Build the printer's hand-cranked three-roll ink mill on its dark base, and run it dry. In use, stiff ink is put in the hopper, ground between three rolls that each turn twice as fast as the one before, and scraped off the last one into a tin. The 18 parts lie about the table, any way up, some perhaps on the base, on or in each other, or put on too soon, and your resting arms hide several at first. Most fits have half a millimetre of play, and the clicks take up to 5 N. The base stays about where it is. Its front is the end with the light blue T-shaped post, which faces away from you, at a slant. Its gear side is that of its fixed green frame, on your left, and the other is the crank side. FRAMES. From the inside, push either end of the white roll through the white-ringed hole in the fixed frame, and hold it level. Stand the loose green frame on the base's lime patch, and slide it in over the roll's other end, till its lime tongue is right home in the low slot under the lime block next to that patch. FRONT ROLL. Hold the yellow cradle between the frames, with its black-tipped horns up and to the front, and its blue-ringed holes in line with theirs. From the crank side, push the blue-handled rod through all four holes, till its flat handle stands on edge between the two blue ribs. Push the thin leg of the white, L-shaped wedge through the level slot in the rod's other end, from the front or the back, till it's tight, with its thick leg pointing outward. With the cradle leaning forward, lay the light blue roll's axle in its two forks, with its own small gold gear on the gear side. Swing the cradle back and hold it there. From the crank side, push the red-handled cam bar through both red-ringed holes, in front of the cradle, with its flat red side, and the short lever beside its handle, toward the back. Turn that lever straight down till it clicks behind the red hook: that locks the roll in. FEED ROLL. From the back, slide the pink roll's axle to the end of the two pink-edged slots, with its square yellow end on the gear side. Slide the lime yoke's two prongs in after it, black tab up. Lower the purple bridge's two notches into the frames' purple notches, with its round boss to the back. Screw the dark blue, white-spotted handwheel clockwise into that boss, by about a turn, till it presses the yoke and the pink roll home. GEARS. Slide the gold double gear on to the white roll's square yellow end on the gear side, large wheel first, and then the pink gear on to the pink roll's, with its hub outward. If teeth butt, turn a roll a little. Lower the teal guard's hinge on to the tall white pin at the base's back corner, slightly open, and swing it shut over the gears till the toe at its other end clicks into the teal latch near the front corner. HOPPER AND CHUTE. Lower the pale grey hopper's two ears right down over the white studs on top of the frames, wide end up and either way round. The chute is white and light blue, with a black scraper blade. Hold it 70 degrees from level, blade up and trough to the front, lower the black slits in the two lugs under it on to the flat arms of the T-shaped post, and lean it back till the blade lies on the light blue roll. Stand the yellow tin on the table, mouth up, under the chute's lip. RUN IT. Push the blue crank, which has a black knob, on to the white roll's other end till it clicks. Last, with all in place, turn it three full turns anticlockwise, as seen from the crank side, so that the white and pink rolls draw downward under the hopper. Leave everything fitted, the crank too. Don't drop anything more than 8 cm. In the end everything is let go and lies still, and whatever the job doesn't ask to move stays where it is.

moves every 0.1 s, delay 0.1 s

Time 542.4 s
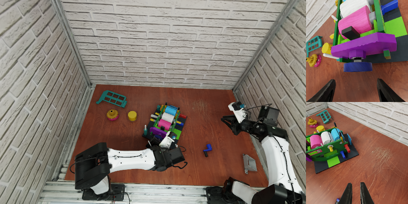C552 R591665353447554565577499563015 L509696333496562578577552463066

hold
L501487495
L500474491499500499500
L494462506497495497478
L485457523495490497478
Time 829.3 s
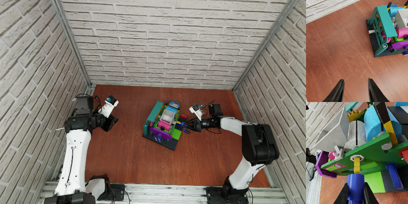C552 R548699362408538510533560573024 L454665350537573557584500445038

R500502502
R501503502
R501503501
R500502501
R500502501
R501502501
R500502501
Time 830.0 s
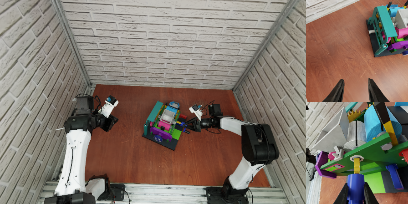C552 R548699362408538510533560573024 L454665350537573557584500445038

R500501501
hold
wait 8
R498499501496500502490
R497499501492500504490
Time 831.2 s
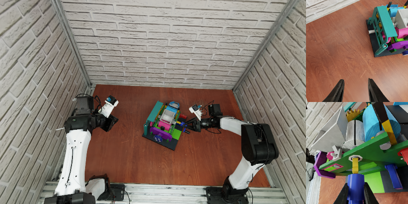C552 R548700362408539510533560573024 L454665350537573557584500445038

R495499501488500506490
R494498498484499508490
R494498499488499506490
R493497500493499505490
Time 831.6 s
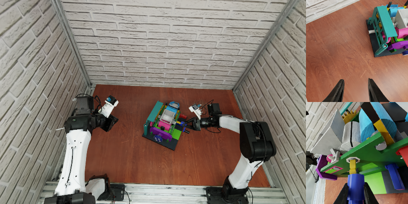C552 R548700363407536507532568566023 L454665350537573557584500445038

R493497500501499501490
R493497500507499499490
R493497501512499497490
R493497501516499495490
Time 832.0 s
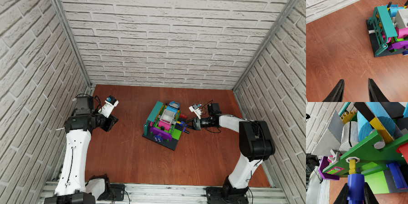C552 R548700363407535506531571563024 L454665350537573557584500445038

R493497501514499495490
R493497501512498496490
R493497500509498497490
R493497500508498498490
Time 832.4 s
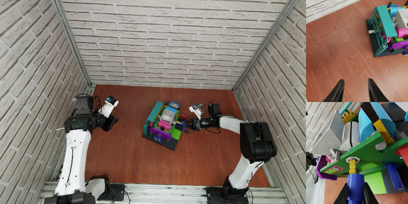C552 R548700363408537509533566567023 L454665350537573557584500445038

R493497500508498498490
R493497500507498498490
R493497500507498498490
R493497500507498498490
